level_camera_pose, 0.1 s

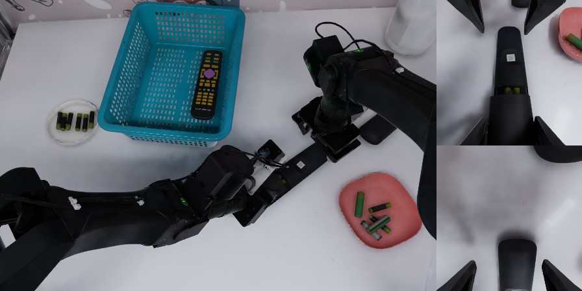R 183 690 371, -1 100 4, 59 4 -81, 71. L 64 682 276, 62 66 42, 59 -3 -81, 48. Camera 724, -3 88 47, 100 3 0
R546672343499600504559504419071 L516671319562566542559497419048

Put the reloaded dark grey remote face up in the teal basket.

R546677341499600499559499419072 L516671319562566542559497419037
